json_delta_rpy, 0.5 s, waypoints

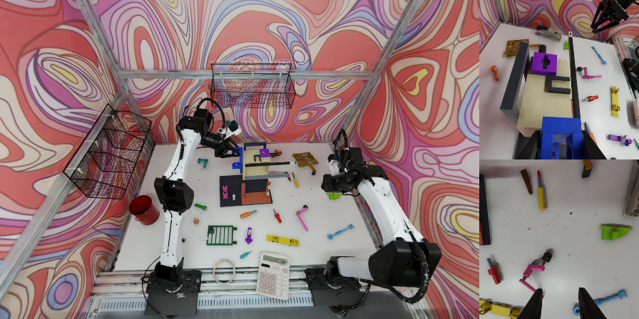R 302 -313 197, 39 5 -92, -1 -100 -6, 32. L 422 59 288, -4 -86 -50, -98 -6 18, 34. Camera -123 65 890, 64 -2 -77, -2 -100 1

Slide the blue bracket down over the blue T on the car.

{"right": {"position": {"x": -0.1, "y": 0.1, "z": 0.0}, "rotation": {"roll": 0.0, "pitch": 0.1, "yaw": 0.0}}, "left": {"position": {"x": -2.0, "y": 0.0, "z": -14.0}, "rotation": {"roll": -0.4, "pitch": -1.2, "yaw": 0.0}, "grip": 0.00}}
